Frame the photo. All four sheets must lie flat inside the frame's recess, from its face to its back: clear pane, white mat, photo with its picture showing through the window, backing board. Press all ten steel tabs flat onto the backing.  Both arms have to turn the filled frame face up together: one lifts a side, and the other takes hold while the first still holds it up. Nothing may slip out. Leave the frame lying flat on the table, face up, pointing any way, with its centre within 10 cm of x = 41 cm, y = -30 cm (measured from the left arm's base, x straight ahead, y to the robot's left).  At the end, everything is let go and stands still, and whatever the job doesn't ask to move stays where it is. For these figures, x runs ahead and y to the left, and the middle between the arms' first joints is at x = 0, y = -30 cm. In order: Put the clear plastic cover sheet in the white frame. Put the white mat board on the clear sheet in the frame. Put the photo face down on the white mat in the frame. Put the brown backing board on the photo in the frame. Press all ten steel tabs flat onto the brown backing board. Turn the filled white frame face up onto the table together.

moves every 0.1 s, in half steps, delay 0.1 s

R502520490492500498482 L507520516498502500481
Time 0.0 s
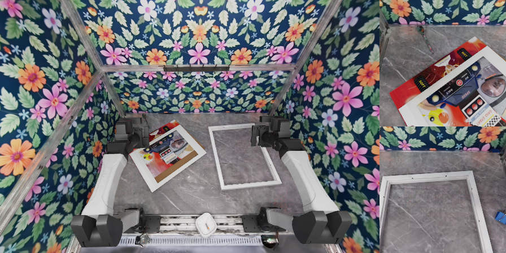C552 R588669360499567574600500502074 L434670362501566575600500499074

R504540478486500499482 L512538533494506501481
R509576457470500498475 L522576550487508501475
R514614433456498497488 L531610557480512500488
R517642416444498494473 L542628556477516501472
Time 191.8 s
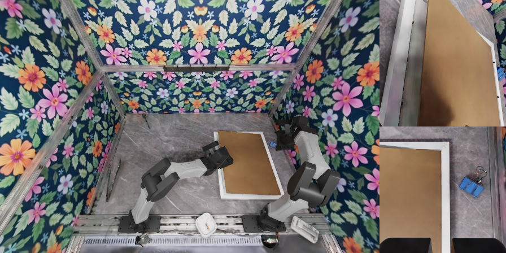C552 R621691360500590543600501500000 L555710353551558563575434500056

L489518514514496550500
L485524513514496552500
L485518513514498552500
L487506514515498544500
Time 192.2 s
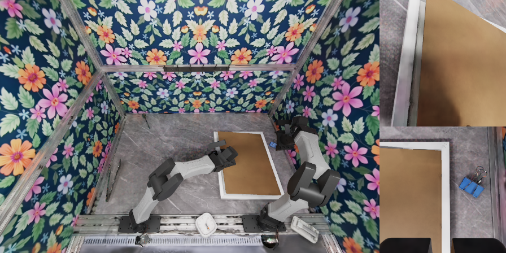C552 R621691360500590543600501500000 L553713353534570563590456499058

L489502512515498536500
L487502512515498528500
L490502510512498519500
L486496509512498513500
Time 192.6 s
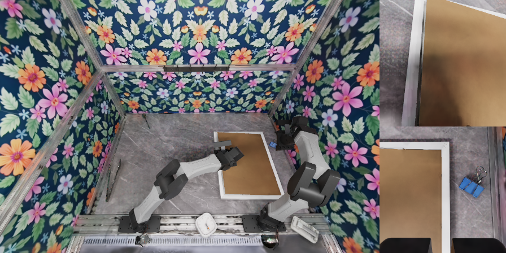C552 R621691360500590543600501500000 L552714353522573564596473498058

L482492508511498506500
L478484506509498506500
L471478504509498506500
L461448502507498508500
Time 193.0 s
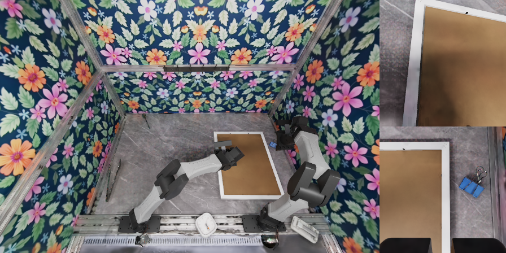C552 R621691360500590543600501500000 L552714354522572566596474497058

L453416502507498508500
L458386506510498502500
L471364512513498497500
R487494516497482495500 L455364521509516496500
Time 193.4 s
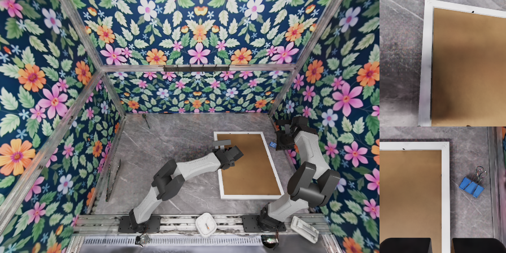C552 R621691360500590543600501500000 L547708351518575564598479497058

R473488531496464489500 L433374527503532496500
R456496556494440480500 L407386526500548502500
R436506572491420476500 L391404514501560506500
R425518576487410475500 L393424494504568509500
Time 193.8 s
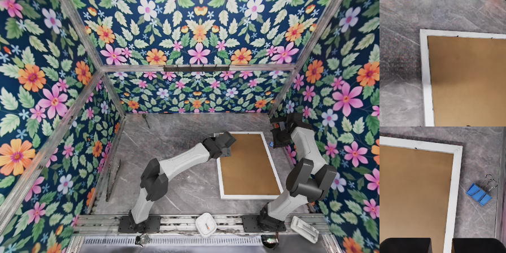C552 R617690365496592539599497517000 L539687356531573561595473483058

R423524574487406475500 L400434479506574509500
R422524572489404473500 L408436473513574507500
R418520571493404474500 L410436469518574504500
R408520569495402474500 L411438465524572501500
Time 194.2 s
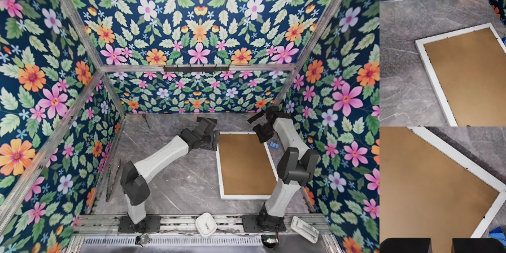C552 R602695377490596526580492560000 L525674357550571550584473454058

R401522565495402476500 L416442462529570498500
R394524558495400476500 L421446459535566499500
R389524553496400479500 L425448458537564498500
R382524545498400479500 L431450457542560496500
